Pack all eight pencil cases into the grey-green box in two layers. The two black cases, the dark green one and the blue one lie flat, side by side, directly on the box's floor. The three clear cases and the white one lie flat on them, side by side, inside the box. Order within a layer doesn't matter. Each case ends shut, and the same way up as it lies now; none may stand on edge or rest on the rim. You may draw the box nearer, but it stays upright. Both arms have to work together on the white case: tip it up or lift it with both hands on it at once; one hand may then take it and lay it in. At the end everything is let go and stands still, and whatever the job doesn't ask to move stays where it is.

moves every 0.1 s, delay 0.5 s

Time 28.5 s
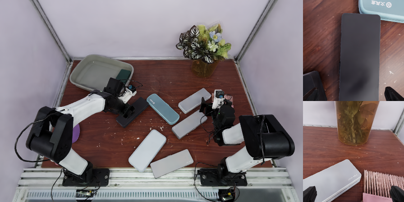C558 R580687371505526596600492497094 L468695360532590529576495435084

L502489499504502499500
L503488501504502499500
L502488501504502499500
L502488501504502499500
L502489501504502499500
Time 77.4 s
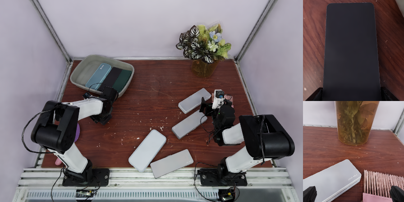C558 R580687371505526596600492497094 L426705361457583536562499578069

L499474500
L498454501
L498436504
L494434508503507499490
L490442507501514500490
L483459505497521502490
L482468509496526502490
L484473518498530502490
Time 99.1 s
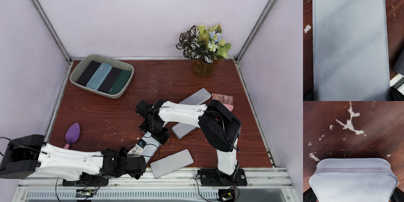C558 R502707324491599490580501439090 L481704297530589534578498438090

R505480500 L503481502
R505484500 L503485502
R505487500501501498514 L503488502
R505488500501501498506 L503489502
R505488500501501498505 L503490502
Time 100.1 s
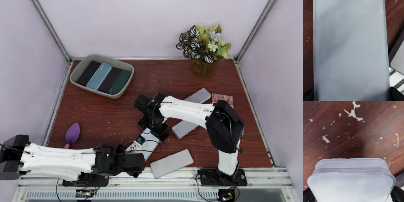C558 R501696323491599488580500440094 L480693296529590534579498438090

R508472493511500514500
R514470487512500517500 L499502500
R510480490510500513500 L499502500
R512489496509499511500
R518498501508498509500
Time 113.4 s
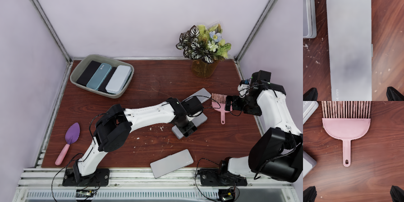C558 R601679348505597525598500482094 L540695336530594515555496417089

hold
hold
hold
L501509500
L501516500
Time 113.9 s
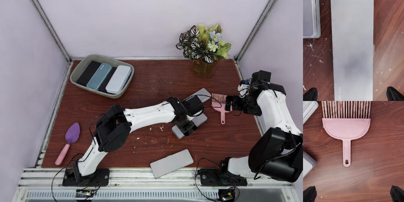C558 R601679348505597525598500482094 L540694336528594517556498417089

L501521500
L500518500
L501516500
L502512501
L502512501
L501513501
L501514500
L501513500
L501512500
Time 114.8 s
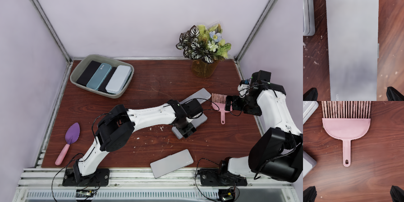C558 R601679348505597525598500482094 L539699336527595516556498417089

L501509500
L500506500
L500505500
L500504500
L499504500
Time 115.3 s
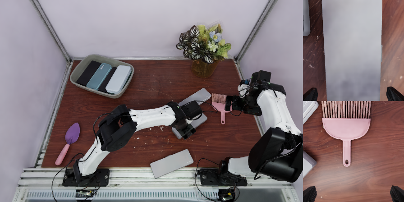C558 R601679348505597525598500482095 L540703336528595517556498417089

L499505499
L499504499
hold
hold
hold
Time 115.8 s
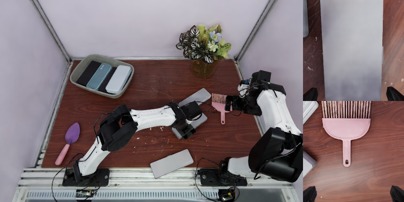C558 R601679348505597525598500482095 L540704337528594517556498417089

hold
hold
hold
L499500500500500499461
L499499500500500499461
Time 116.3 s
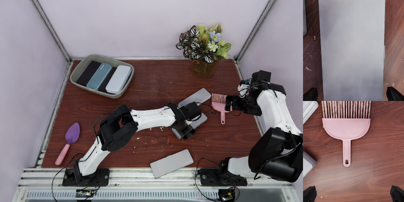C558 R601679348505597525598500482095 L540705336528594517556498417089

L500499501500500499479
L499498501500500500482
L499498501500500500481
L500498500500500500482
L500485500
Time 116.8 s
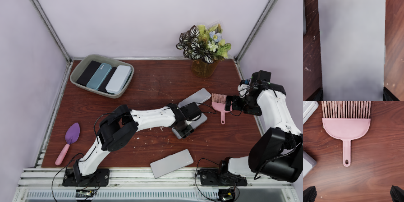C558 R601679348505597525598500482095 L540705336528594517556498417070

L499471500
L491454505500498500490
L483438511500497499490
L476436518501496497490
L470440525502495495490
L467451525501495495490
L465464521500496497490
L463472518499496499490
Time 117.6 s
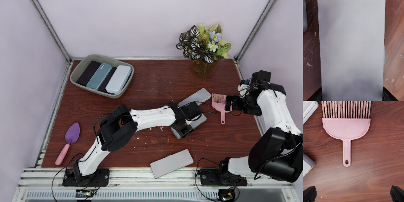C558 R601679348505597525598500482095 L539704336526595516556498417069

L465474516499497499490
L464473518500497498490
L464472519500497497490
L465473519500498496490
L465476520500497496490
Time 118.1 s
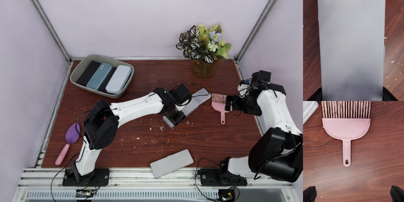C558 R601679348505597525598500482095 L526688346527595519564497423069

L464478519500497497490
L466480518501497497490
L465481518501497497490
L465483519501497496490
L466483519501497496490
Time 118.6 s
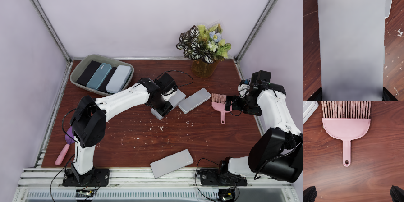C558 R601679348505597525598500482095 L511684355525595519570496429069

L466484520501497496490
L466485520502498496490
L467485519502498496490
L467485519502498496490
L468484521502498496490
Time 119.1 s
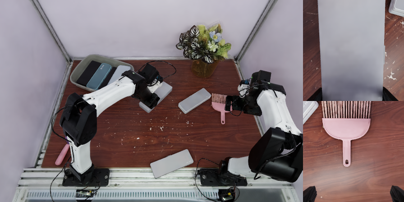C558 R601679348505597525598500482095 L496682364524595520576494435069

L469485520502498496490
L468486522502498496490
L469486523502498496490
L471487524502498496490
L471489526502498496490
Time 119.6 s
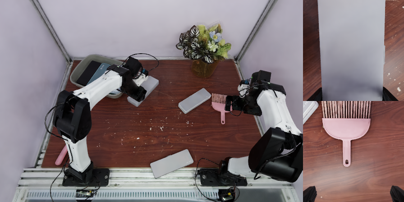C558 R601679348505597525598500482095 L480683374523595520581493442069

L470493526501498497490
L470495524500498497490
L469494525500498497490
L469494524500498497490
L470493524500498497490
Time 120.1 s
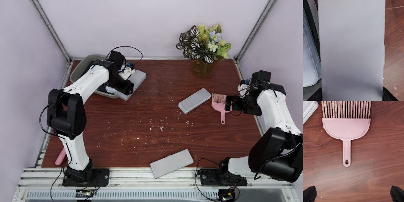C558 R601679348505597525598500482095 L465681382524594523585492448069

L469494523500498497490
L468494523500497496490
L469495523500497496490
L469495522500497497490
L473495520500498497490
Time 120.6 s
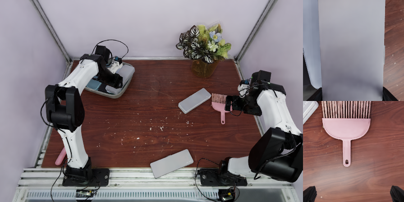C558 R601679348505597525598500482095 L450682392523594525589490455069

L477494517499499497490
L482494514499500497490
L489495508499501497490
L494499504499501497490
L496502503499501497490
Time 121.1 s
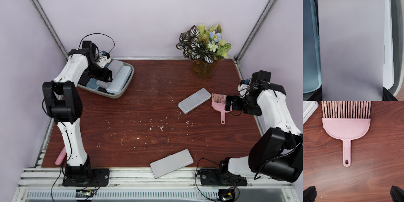C558 R601679348505597525598500482095 L435683402522594526592489462069

L497503505500501497490
L496502507501500497490
L495500507502500497490
L496499509502500497490
L496499510503501497490
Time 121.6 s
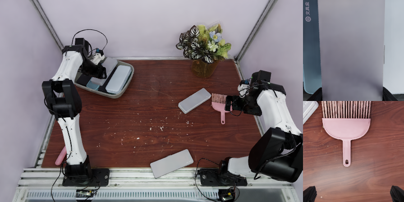C558 R601679348505597525598500482095 L428683407521594526593489465069

L497500510503501497490
L499497508503501498490
L500495508503501498490
L501494508503501498490
L501494507503501498490
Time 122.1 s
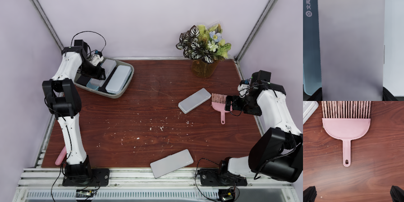C558 R601679348505597525598500482095 L425686407522594524593487467069

L501493507503501498490
L501493507503501498490
L501494506503501498490
L501497503
hold
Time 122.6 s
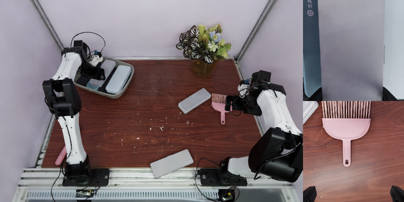C558 R601679348505597525598500482095 L424688408522594524593487467069

hold
hold
hold
hold
L499508501
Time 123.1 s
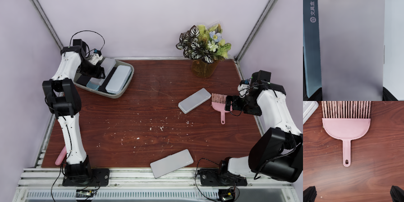C558 R601679348505597525598500482095 L424686409524593526593486466069

L498514502499500500490
L498516501
L498520498497500500490
L499518497
L500517496
L500516496
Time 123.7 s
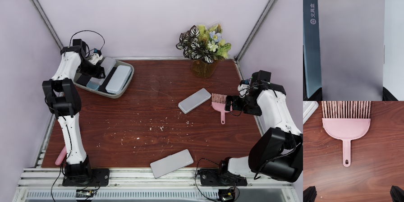C558 R601679348505597525598500482095 L425686410524593528593486465069

L500514496
L500513497
L500513498
L500514496
L500512496
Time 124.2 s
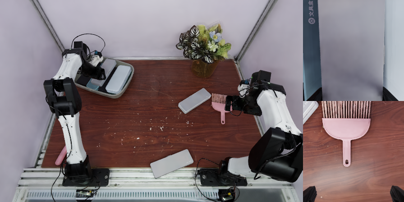C558 R601679348505597525598500482095 L424691411524593527593486465069

L500509495
L500507496
L500507495
L500507495
L500506495
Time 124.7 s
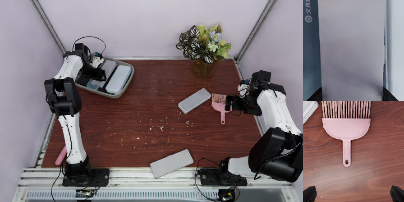C558 R601679348505597525598500482095 L424694411524593527593486465069

L500503497
hold
hold
hold
L504500498
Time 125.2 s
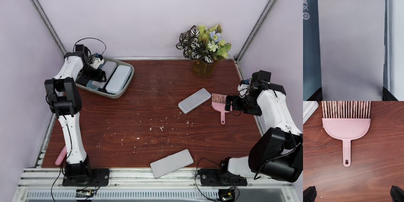C558 R601679348505597525598500482095 L424695410524593526593486465069

L509500496
L513499495
L515494496
L514490496
L513490497
L508490498
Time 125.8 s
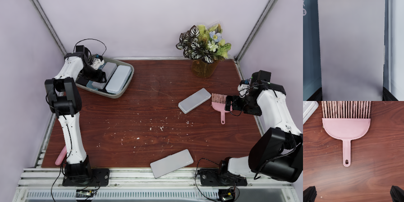C558 R601679348505597525598500482095 L424697409524594525593485466069

L503491499
L503491499500499500514
L503490499500499500510
L503491499500499500507
L503490499
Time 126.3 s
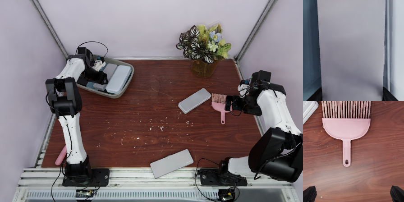C558 R601679348505597525598500482095 L426698409524594525593486465069

L503490499
L503490499
L503490500
L503477501
L502465502
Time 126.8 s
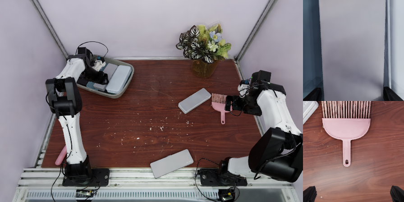C558 R601679348505597525598500482095 L426698409524594525593486465078

L507454493502501500500
L511450482501503500500
L519465468500505500510
L524479462501507501510
L522494465500507500506
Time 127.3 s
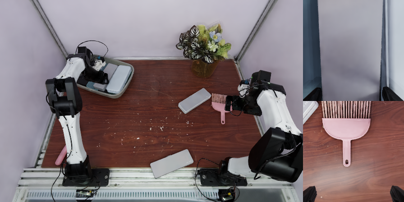C558 R601679348505597525598500482095 L426696409524594524593485466078

L521503470502507501500
L520504475504508501500
L521503473505508501500
L523499474507509501500
L524498474508509501500
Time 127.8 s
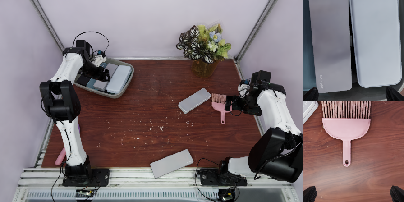C558 R601679348505597525598500482095 L431682402525593525592485463086

L522500475507508501500
L522501474507508501500
L522502474507508500500
L521503474506508500500
L522502473506507500500
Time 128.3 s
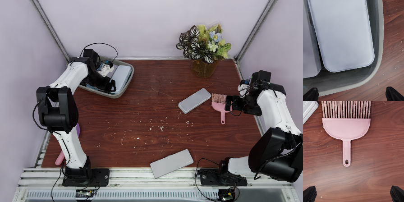C558 R601679348505597525598500482095 L442684385527594521588485454087

L523502473506507500500
L522503472505507500500
L522503472505507500500
L521505472505506501500
L520505472505505501500
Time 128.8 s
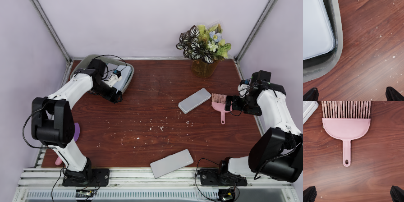C558 R601679348505597525598500482095 L452685372530593521582486444087

L520505472505505501500
L520505472505505500500
L519506474505504500500
L520506473504504500500
L521506473505504501500
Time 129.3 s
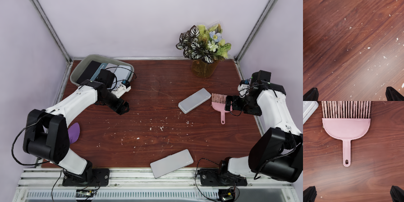C558 R601679348505597525598500482095 L463686357534592520574487434087

L520506474505504501500
L520506473505503500500
L520506473505503500500
L519506474504503500500
L520506474504503500500
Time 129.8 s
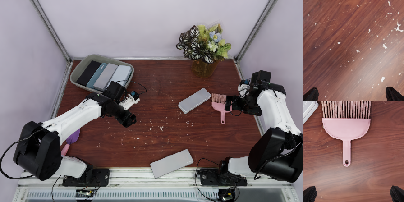C558 R601679348505597525598500482095 L472687343536591518567488426087

L520507475505502500500
L520507475505502500500
L520506475505502499500
L521505475505502499500
L521505476505501499500
